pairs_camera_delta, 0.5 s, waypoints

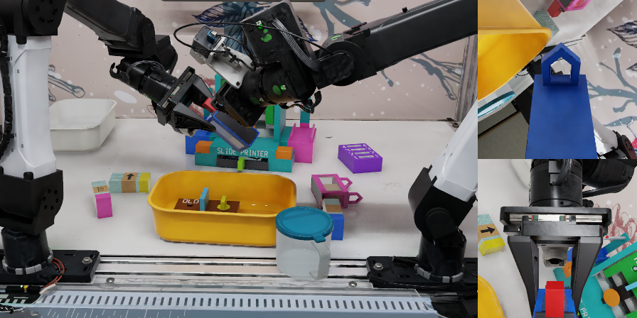R -23 -102 887, -55 2 84, 53 -77 37, 38. L -44 -72 980, 85 51 -14, 52 -77 37, 34. Camera 467, 0 -93 -37

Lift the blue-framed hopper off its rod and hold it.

R: position x=-22 y=+0 z=+35 rotation rx=-0.1 ry=+0.3 rz=-0.4 grip=-1 | L: rotation rx=+0.6 ry=+0.3 rz=+0.4 grip=-14
